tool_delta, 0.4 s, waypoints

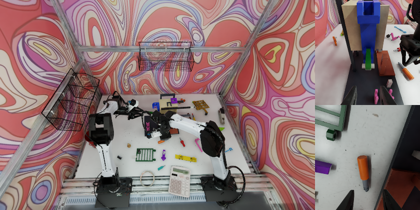R 41 819 398, -8 100 3, -27 -5 96, 38. L -107 727 534, 96 28 8, 8 1 -100, 31. Camera 890, 1 77 64, 100 -1 0

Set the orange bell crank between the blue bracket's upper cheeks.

R515496520505495491501 L500500500500500500501
